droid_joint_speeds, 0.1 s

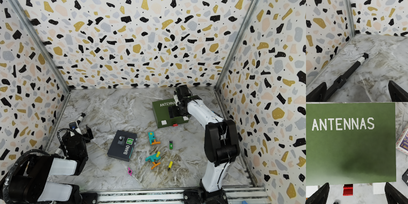R joints 12 106 81 -42 1 1, 425 -221 123, 40 5 -91, 17 -99 2, 88. L joints -7 83 8 60 -32 0, 327 354 120, 88 42 -22, 41 -91 -11, 93. Camera -119 -55 884, 64 -2 -77, -3 -100 0

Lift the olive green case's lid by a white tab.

[-0.26, -0.42, -0.45, 0.10, -0.12, -0.27, 0.11, 0.00, 0.00, 0.00, 0.00, 0.00, 0.00, 0.00]
